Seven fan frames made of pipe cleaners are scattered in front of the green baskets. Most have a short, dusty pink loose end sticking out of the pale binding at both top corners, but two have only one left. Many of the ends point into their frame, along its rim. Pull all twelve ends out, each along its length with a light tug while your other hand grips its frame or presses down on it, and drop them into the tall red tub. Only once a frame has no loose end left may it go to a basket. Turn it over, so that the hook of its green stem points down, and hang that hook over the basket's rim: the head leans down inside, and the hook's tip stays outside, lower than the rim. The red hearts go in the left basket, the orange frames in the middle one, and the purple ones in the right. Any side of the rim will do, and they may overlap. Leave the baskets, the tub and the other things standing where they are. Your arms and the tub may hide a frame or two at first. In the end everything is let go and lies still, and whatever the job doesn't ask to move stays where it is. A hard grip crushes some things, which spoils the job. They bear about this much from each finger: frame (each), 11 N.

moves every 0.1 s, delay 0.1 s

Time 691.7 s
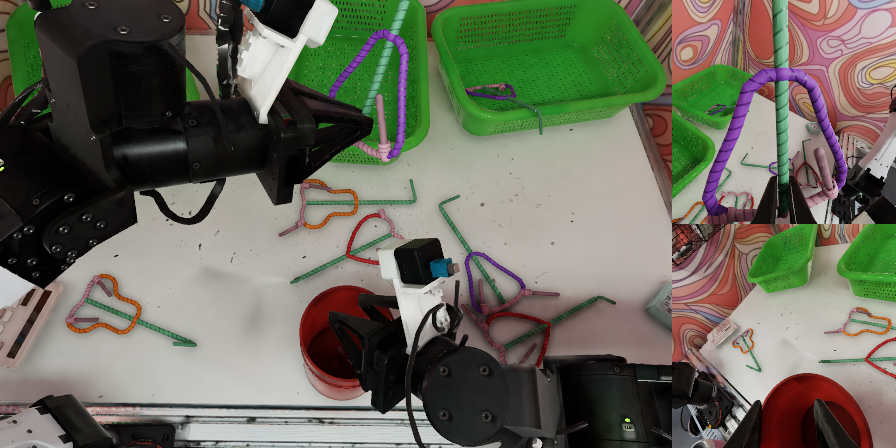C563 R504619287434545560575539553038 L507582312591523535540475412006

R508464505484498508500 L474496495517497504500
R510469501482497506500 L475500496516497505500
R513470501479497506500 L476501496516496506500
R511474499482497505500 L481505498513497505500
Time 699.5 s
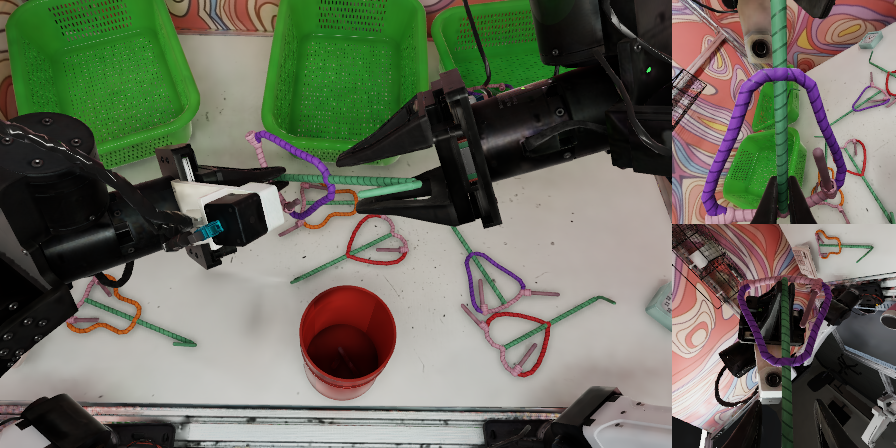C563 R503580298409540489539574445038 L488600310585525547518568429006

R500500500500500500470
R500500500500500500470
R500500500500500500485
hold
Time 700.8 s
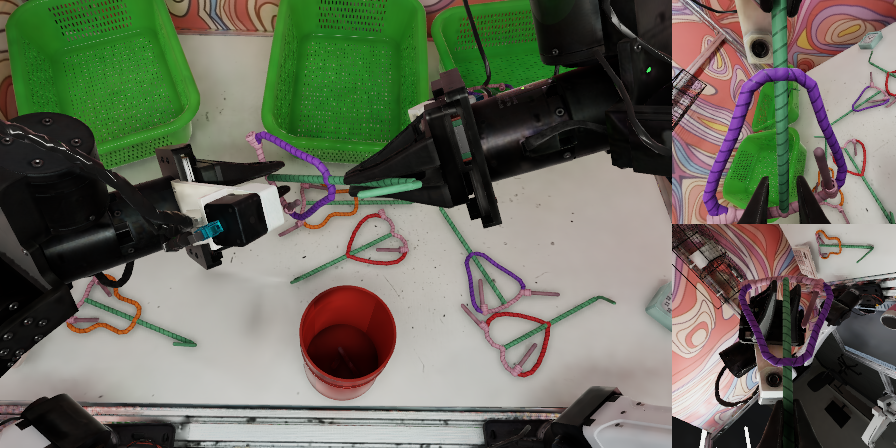C563 R503580298409540489539574445007 L489600310585525546518568429026

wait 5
L496499498
L492497496
L486496491
L481495487
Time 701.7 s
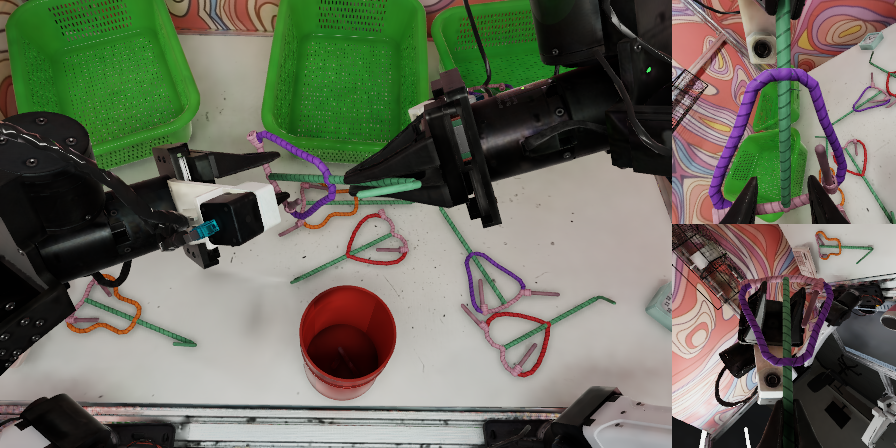C563 R503580298409540489539574445007 L487599310585525547519569430033

L481496484
R500499500 L483499484498502502500
R502493507501503500500 L491499479495502501500
R504487512503506500500 L497497475493502500500
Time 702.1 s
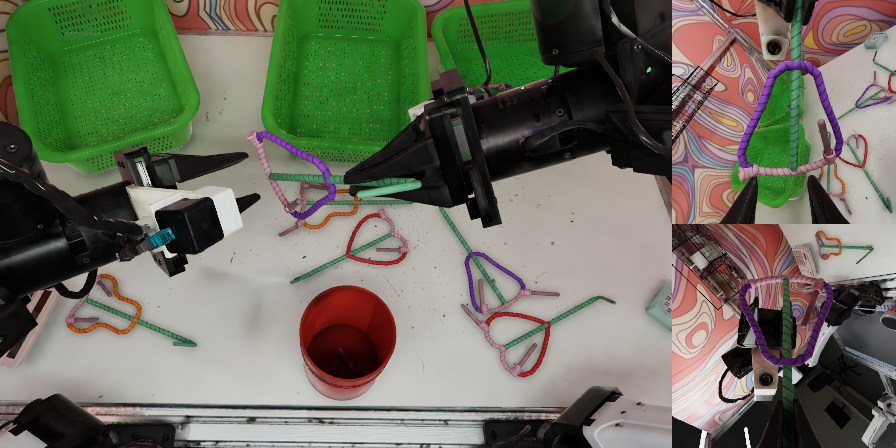C563 R503580298409540489539574445007 L481597307584524549521569431033

R503487511503505499500 L504501478489498498500
R503491509502505498500 L508506485487492498500
R500501504499502497500 L506512493485487499500
R499507501497501496500 L501516499485482499500
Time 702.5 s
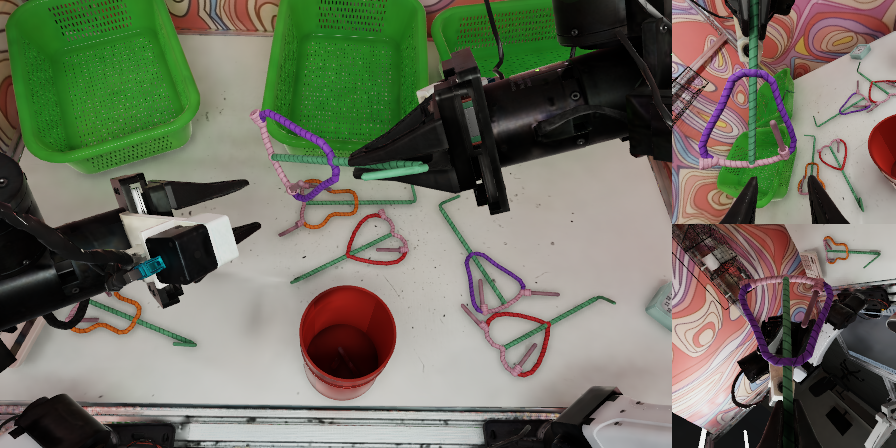C563 R504576300408540493537576446007 L483597299585525546522563425033

R498508500497500497500 L496514501488479499500
R498507500498500497500 L494511498491479498500
R498506500 L492506495494480496500
R498506499499499498500 L489503495495480495500
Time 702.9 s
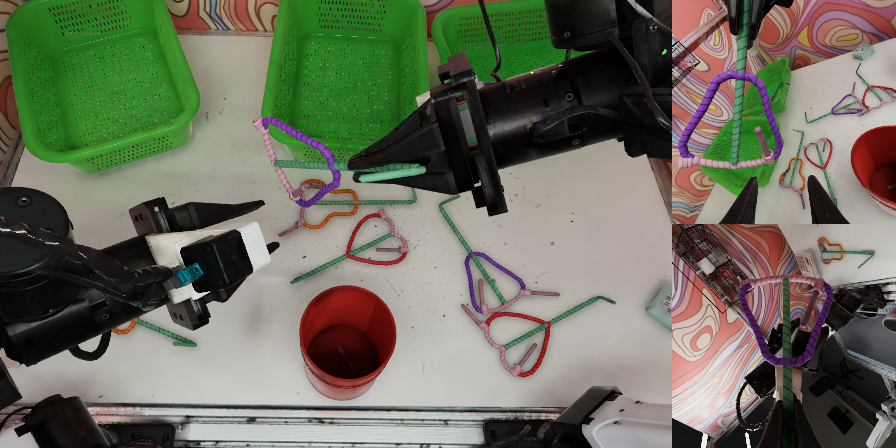C563 R504577300409541492538574444007 L486600296580530552532553422033

R497507499 L487496495498481493500
R497507499499498499500 L486494497499483493500
R496507499 L486495500499484494500
R496506500 L491498506499487495500
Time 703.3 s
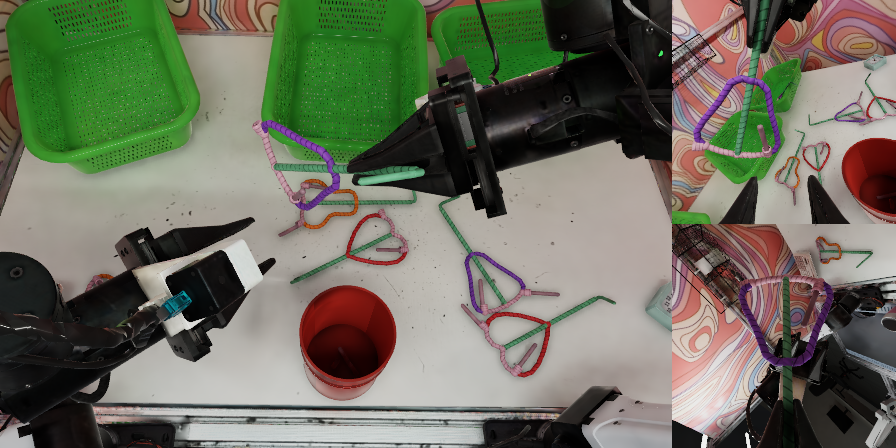C563 R504578300409542491539573444007 L485597291576525561544549425033

R496505500 L496500510499489496500
R496505500 L499500511500491496500
R496504500 L503498510501493495500
R496504499 L505498510501494495500
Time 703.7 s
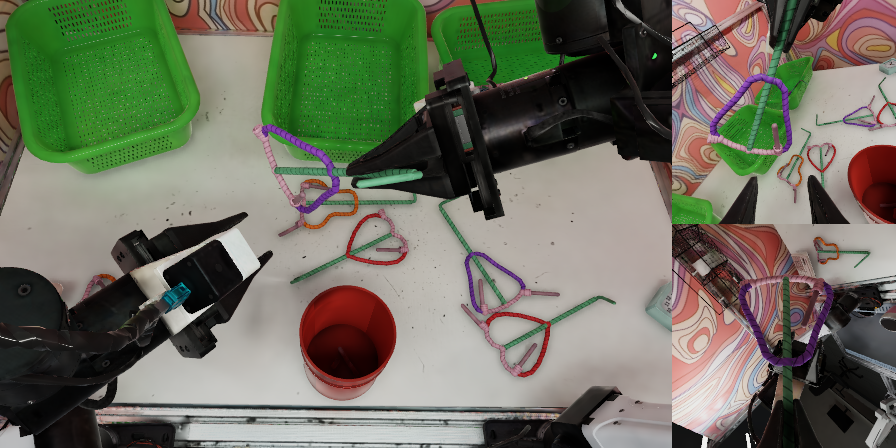C563 R504579300410542491539572443007 L485597293571523567552546428033

R496503500 L504497508501495496500
R496502500 L502496505501496497500
R496500500 L500496503501497498500
R496500500 L499497501
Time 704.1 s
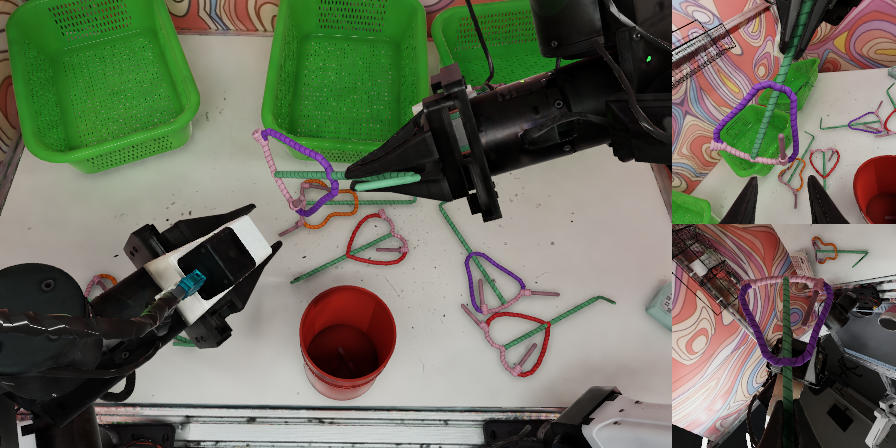C563 R503580300410542490540572443007 L486597295569521569556544430033

R497501501 L499498501
R498501501 L499498500
R499502501
hold
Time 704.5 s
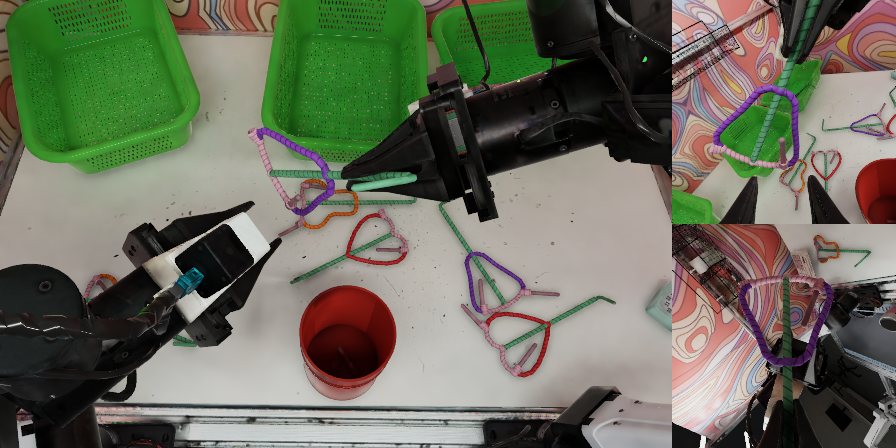C563 R503580300410542490540573444007 L486597295569520570557544431033

hold
hold
hold
hold
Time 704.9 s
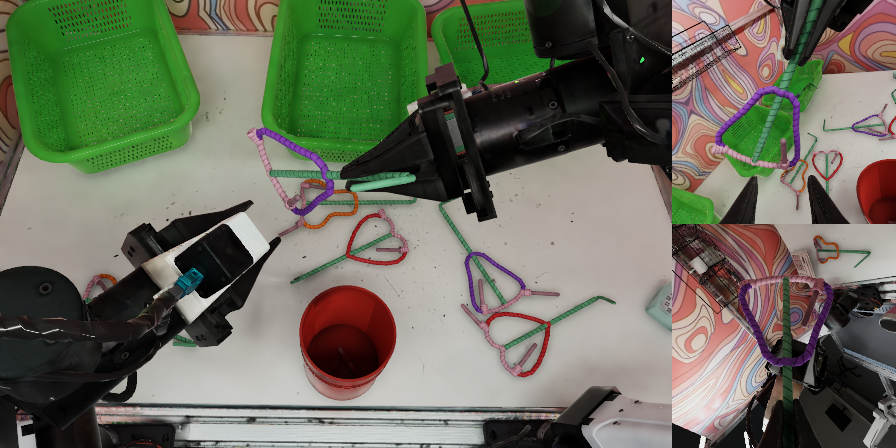C563 R502580300410542490540573444007 L486597295568520570558544432033

L504502505498501500500
L509504510496502501500
L513505513496502501500
L514503513496503501500
L511495507498504498500
L509488505500503496500
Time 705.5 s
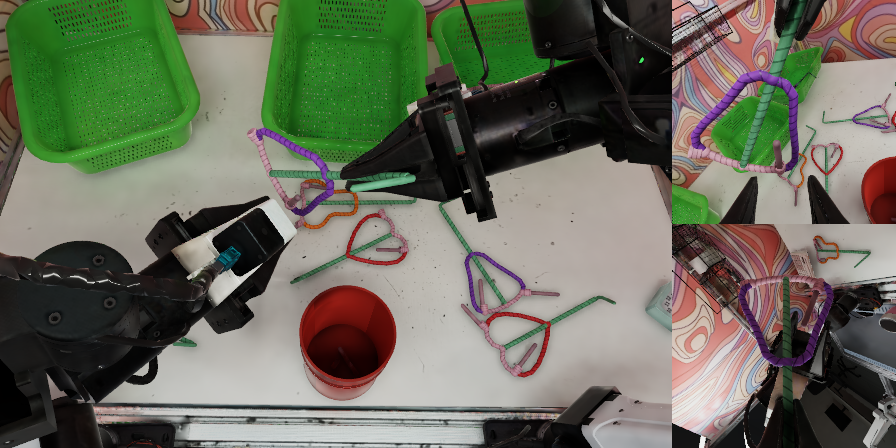C563 R502580300410542490540573444007 L489602300566527570556544430033

L509486504501503495500
L508484505501502495500
L508486506501502496500
L507487506501502496500
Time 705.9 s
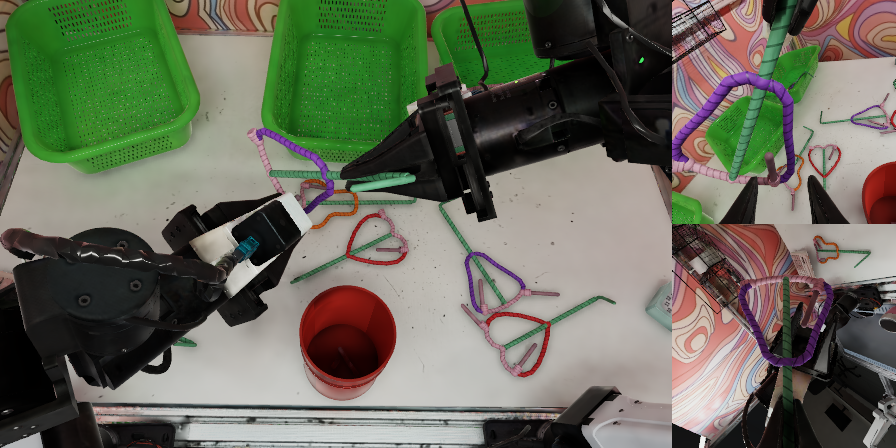C563 R502580300410542490540573444007 L491603301567528569555543429033

L506486505502502496500
L506486505502502496500
L506487505502502497500
L505488504501502498500
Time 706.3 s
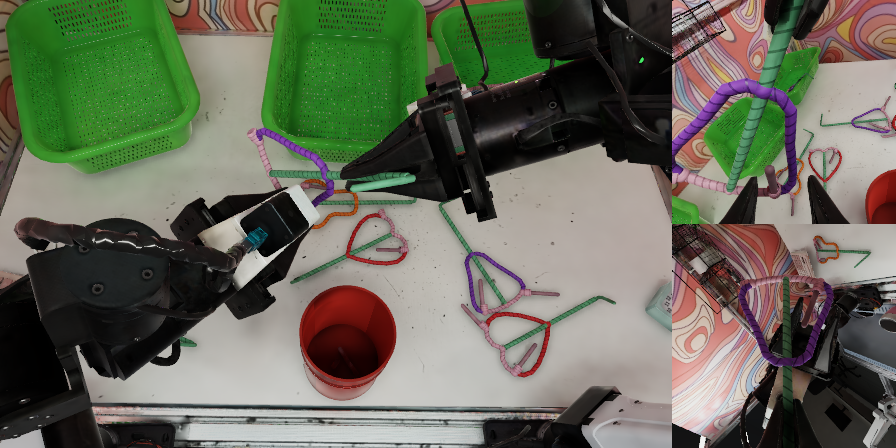C563 R502580300410542490540573444007 L493603303567527569556543429033

L504488502501502498500
L503486501502502497500
L502486501502502497500
L501487501502501497500
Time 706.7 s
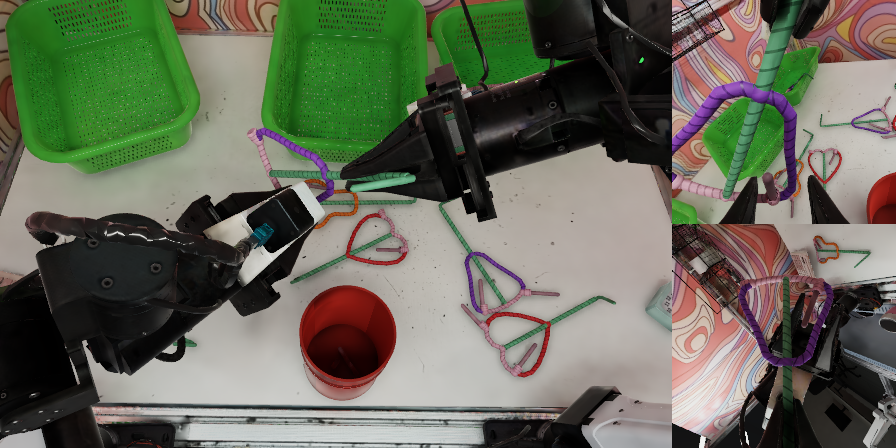C563 R502580300410542490540573444007 L494604303567527569556542428033

L501488501502501498500
L501489500
L501491500
L501497500
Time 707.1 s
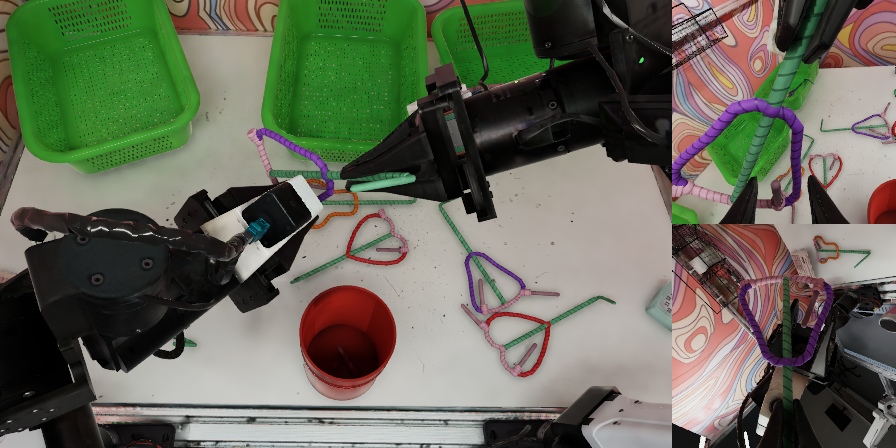C563 R502580300410542490540573444007 L494601303568525568556542429033

hold
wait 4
L498500500
L497499500
L497499500
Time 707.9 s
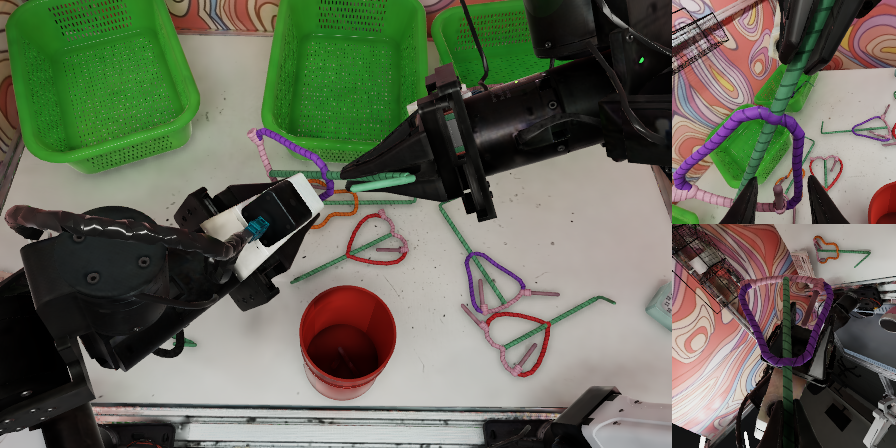C563 R502580300410542490540573444007 L494600303569524568556542429033

L497499500
L497499500
L497499500
L497499500
L498499500
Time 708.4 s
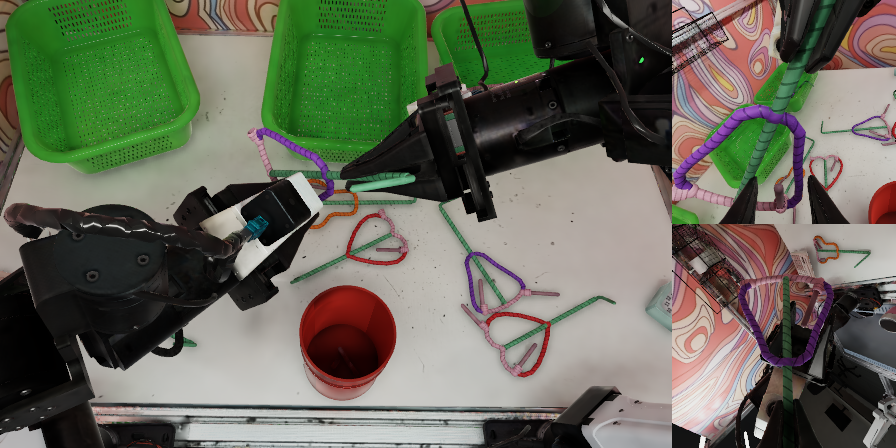C563 R502580300410542490540573444007 L494600304569525568556542428033

hold
hold
hold
hold
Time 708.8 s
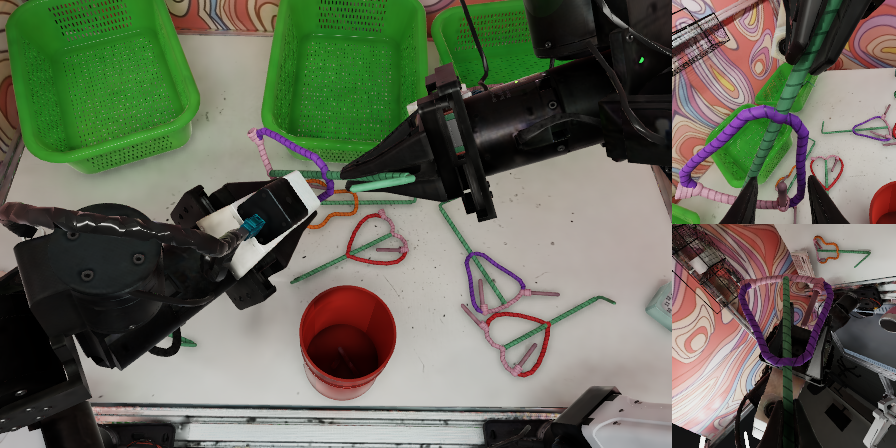C563 R502580300410542490540573444007 L494600304569525568556542429033

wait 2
L500500500500501500472
L500500500500501500472
L500501500500500500487
hold
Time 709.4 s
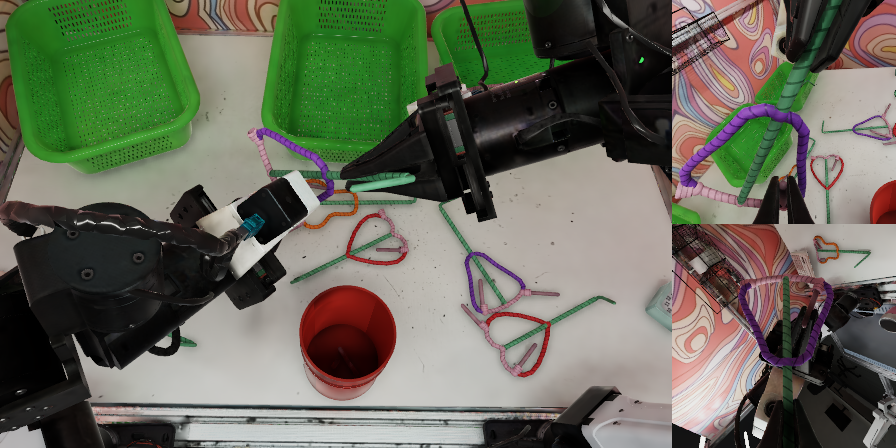C563 R502580300410542490540573444007 L493600304569525568556542429004

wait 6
L501496498
L502492496
L503485494
L505479493
L507472492
